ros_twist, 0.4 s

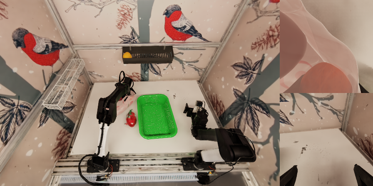R 363 -347 125, 96 -23 -18, -23 -97 2, 94. L 530 154 46, 36 -10 -93, 49 -82 28, 69. Camera -105 62 864, 64 0 -77, -2 -100 -1

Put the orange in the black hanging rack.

right_twist: {linear: {x: 0.000, y: 0.000, z: 0.000}, angular: {x: 0.00, y: 0.00, z: 0.00}}
right_gripper: {position: 0.094}
left_twist: {linear: {x: -0.010, y: 0.001, z: 0.195}, angular: {x: -0.03, y: -0.42, z: -0.14}}
left_gripper: {position: 0.064}
